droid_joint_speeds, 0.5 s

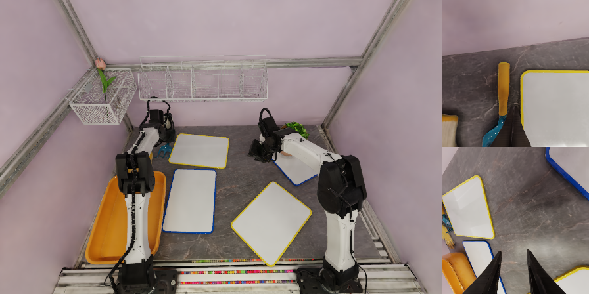R joints 20 123 100 -43 -12 42, 468 -97 95, 30 33 -89, -27 -87 -41, 37. L joints 3 149 131 -36 7 9, 635 320 51, 57 -9 -81, -15 -99 1, 0. Camera -45 56 793, 63 -1 -77, -1 -100 0

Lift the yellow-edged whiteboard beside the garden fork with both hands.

[0.00, 0.00, 0.00, 0.00, 0.00, 0.00, 0.61, 0.00, 0.03, -0.08, 0.10, 0.00, 0.00, 1.00]
